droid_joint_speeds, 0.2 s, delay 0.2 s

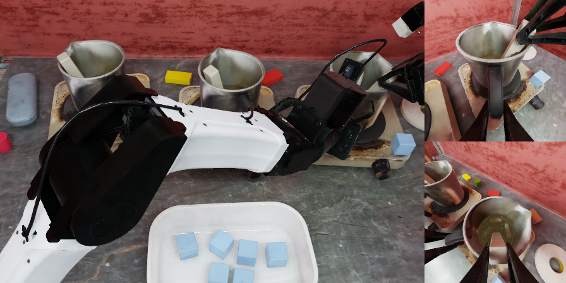R joints -12 101 73 -21 -39 -37, 459 -296 169, 63 50 -60, 64 -77 3, 23. L joints -56 136 102 5 -18 -11, 408 -204 111, 72 -51 -47, -57 -82 1, 17. Camera -85 29 599, 67 -2 -74, 0 -100 2

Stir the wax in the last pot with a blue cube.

[0.08, 0.24, 0.56, -0.63, 0.19, -0.22, 1.00, 0.00, 0.00, 0.01, -0.01, 0.00, 0.00, 1.00]
